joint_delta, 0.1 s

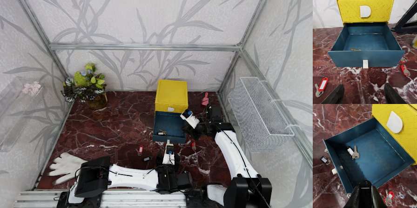R joints -1 72 56 -44 -36 -45, 299 -215 189, 42 57 -70, 80 -60 -1, 20. L joints -85 119 85 -33 -69 -65, 189 -119 147, 93 -7 -35, -8 -100 -1, 64. Camera -108 -49 898, 63 -1 -78, 0 -100 1

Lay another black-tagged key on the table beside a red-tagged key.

R434456494395435380496
